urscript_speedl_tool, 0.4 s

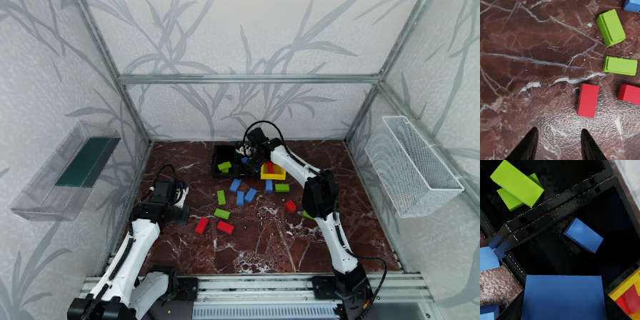R 60 783 627, -22 88 41, 54 -24 80, 63. L -220 747 347, 9 91 41, 98 0 -20, 41. Camera 884, 0 77 64, 100 0 0

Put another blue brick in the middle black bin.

speedl(in_tool([-0.020, 0.031, 0.094, 0.15, 0.25, -0.57]), a=5) # right
rq_move(194) # right
speedl(in_tool([0.000, 0.000, 0.000, 0.00, 0.00, 0.00]), a=5) # left
rq_move(141) # left
